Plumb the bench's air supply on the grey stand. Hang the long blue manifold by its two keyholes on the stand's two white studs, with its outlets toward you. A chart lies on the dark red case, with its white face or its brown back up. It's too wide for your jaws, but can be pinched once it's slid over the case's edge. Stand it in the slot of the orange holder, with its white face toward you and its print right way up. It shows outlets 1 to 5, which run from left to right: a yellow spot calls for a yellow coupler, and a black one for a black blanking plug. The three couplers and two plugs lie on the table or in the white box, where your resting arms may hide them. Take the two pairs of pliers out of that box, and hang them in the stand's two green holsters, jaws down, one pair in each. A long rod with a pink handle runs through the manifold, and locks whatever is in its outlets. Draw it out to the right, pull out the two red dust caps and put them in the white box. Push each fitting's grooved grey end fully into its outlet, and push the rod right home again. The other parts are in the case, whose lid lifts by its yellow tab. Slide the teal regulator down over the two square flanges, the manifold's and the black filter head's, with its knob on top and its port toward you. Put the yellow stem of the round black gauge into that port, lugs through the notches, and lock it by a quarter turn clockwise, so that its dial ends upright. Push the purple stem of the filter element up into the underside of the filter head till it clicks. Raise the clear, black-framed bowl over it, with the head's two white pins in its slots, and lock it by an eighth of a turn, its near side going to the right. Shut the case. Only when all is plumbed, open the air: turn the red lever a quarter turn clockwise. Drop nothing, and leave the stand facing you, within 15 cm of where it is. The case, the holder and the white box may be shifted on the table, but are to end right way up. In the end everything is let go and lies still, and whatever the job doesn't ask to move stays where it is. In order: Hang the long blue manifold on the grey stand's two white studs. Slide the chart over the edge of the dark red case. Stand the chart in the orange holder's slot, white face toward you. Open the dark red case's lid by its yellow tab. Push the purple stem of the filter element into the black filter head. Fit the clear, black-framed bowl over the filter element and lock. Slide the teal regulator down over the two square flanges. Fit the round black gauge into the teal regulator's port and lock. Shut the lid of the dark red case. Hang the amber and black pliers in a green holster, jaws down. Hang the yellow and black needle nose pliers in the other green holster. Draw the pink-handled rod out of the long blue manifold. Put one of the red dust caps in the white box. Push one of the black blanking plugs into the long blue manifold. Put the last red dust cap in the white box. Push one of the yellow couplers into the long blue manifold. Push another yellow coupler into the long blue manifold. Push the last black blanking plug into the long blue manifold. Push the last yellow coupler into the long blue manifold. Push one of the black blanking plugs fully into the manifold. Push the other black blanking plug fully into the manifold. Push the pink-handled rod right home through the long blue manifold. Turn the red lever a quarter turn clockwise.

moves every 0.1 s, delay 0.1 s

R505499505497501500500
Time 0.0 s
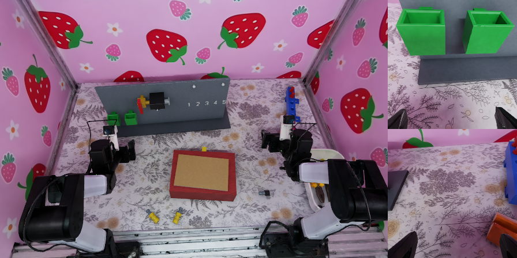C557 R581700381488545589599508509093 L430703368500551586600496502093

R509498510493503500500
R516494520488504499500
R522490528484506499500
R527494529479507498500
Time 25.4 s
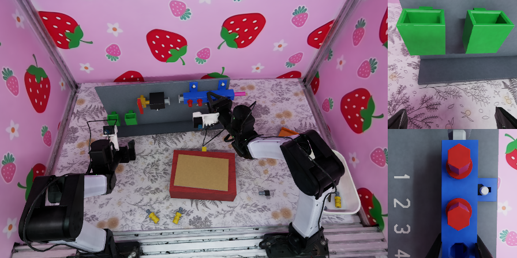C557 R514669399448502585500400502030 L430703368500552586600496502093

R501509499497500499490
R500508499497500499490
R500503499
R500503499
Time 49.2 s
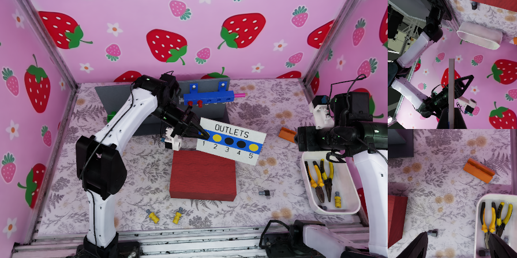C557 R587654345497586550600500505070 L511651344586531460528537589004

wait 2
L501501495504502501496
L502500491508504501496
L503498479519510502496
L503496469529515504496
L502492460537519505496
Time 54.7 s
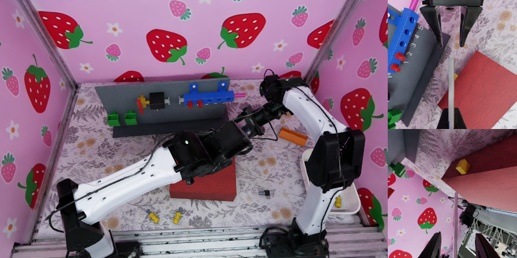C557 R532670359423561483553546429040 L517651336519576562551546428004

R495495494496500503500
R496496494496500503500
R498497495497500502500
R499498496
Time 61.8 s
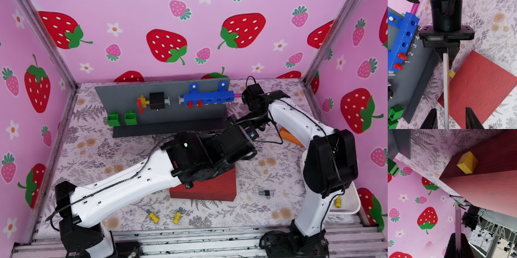C557 R519677355421558480552546428004 L516644331519577561552545427030

L431463492494478491500
L419469496493473488500
L414475500493470487500
L416487499492470486500
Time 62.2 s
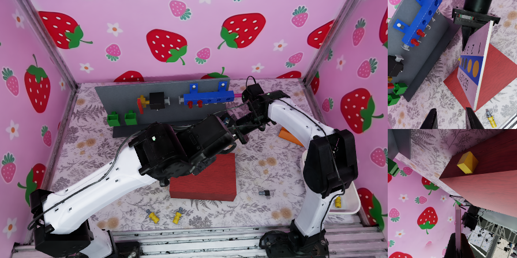C557 R519677355421558480552546428004 L496634331512577562572537441030

L420500496490471487500
L423509495489472487500
L428511496489473486500
L431513495490474485500
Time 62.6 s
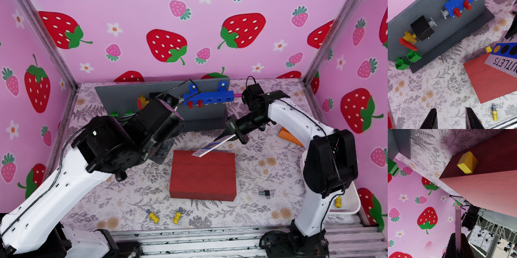C557 R519677355421558480552546428004 L470634333501580560591524467030

L434514495491475484500
L438516494492478484500
L443516496494480484500
L449520499496488487500
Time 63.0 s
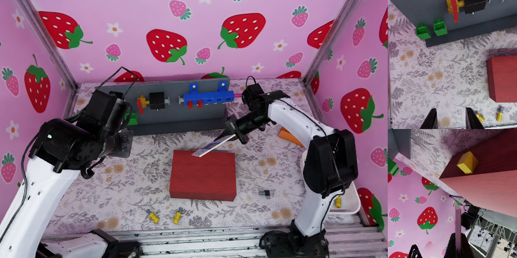C557 R519677355421558480552546428004 L444640333492585552600510499030

L454524501498494489500
L459528503500502493500
L462528506502507495500
L475519507505510496500
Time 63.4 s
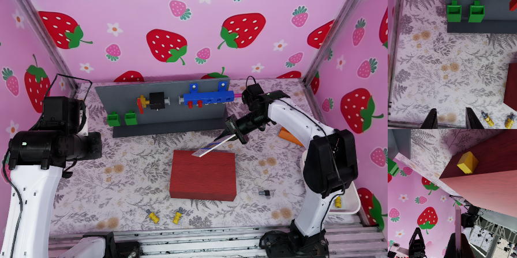C557 R519677355421558480552546428004 L424651332490589544599504514030

L486510509506511497500
R505497503504499500497 L500499508507511498500
R510495506508497500497 L506494506507509498500
R509495505508498499497 L507493503505507498500
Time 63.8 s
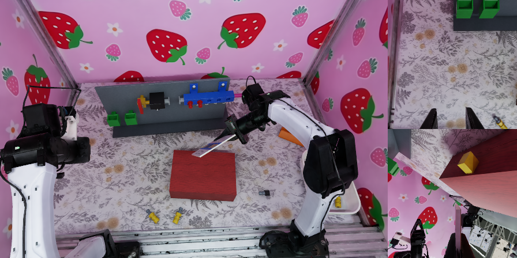C557 R519677355421558480552547429004 L419655334494589546600502509030

R507497503505499499497 L506494501504505498500
R506500501 L505495500504503498500
R505502500 L505495500504503498500
R504502501 L504495499503502498500
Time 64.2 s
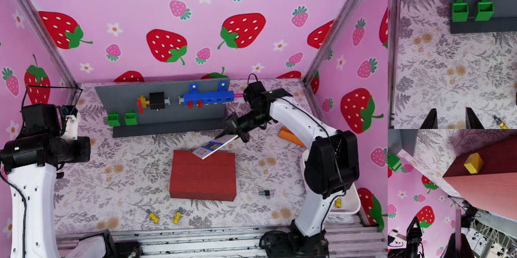C557 R520675356421559482554552433004 L420655335496587548600502506030

R504502501 L503497499
R504502500 L502499500
R503501500
hold
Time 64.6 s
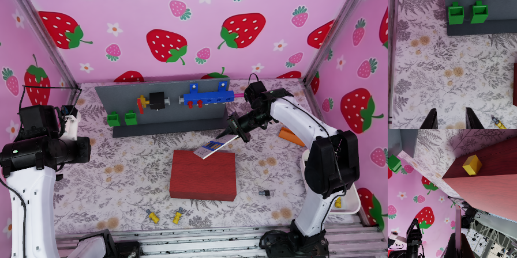C557 R521676356421559483554551433004 L420654334498587550600500504030

hold
hold
hold
R511493505511495499497
R522486511522490499497
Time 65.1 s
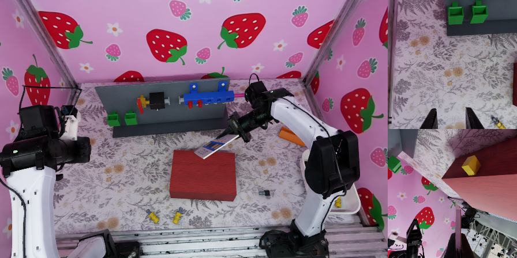C557 R522676356422560483554552434004 L420654334498587550600500504030

R534478518533485498497
R540474521539482497497
R544477519541479494497
R545482516540476492497
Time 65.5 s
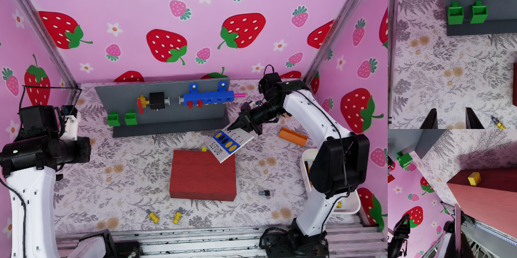C557 R534668364424565495562569463004 L420654334498587550600500504030

R547487516539474490497
R549491517538473488497
R550498518536472487497
R550505519533471485497
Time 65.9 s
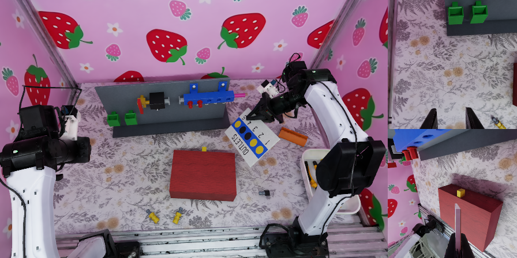C557 R550660370431572508572569507004 L420654334498587550600500504030

R547513520529471485497
R546519521526472484497
R545523521523472484497
R545523521522473484497
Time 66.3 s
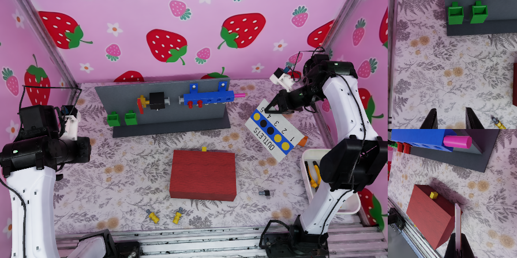C557 R564660376438577515575553540004 L420654334498587550600500504030

R544524522521473484497
R544525521519473484497
R544527521518473484497
R545529521517473484497
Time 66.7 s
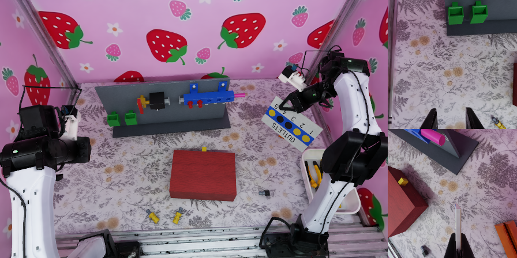C557 R580664384447582522567525570004 L420654334498587550600500504030

R541533517514475485497
R535535516512478486497
R527537513509482489497
R521537513507485491497
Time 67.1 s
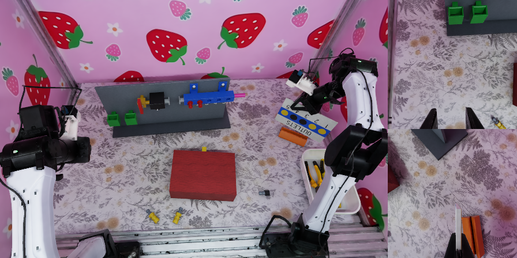C557 R592670387454585524553505585004 L420654334498587550600500504030

R514540510503490494497
R508542508500494497497
R504538507499497499497
R503532507
